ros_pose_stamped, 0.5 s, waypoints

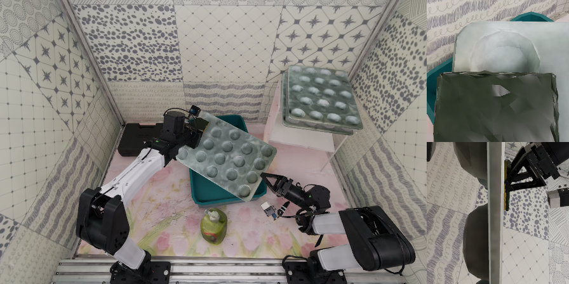R 280 -135 202, 55 83 11, -37 12 92, 4. L 455 124 263, 79 -36 -50, -48 -87 -13, 51. Camera -119 55 884, 64 0 -77, 0 -100 0
right_pose: {position: {x: 0.2798, y: -0.1353, z: 0.2025}, orientation: {x: 0.066, y: 0.664, z: 0.659, w: 0.346}}
right_gripper: {position: 0.0036}
left_pose: {position: {x: 0.4546, y: 0.1243, z: 0.2634}, orientation: {x: 0.829, y: -0.247, z: 0.497, w: 0.069}}
left_gripper: {position: 0.0510}

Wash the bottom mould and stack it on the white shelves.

right_pose: {position: {x: 0.2783, y: -0.1364, z: 0.2147}, orientation: {x: 0.051, y: 0.649, z: 0.664, w: 0.368}}
right_gripper: {position: 0.0000}
left_pose: {position: {x: 0.3876, y: 0.1681, z: 0.2322}, orientation: {x: 0.825, y: -0.256, z: 0.498, w: 0.069}}
left_gripper: {position: 0.0466}
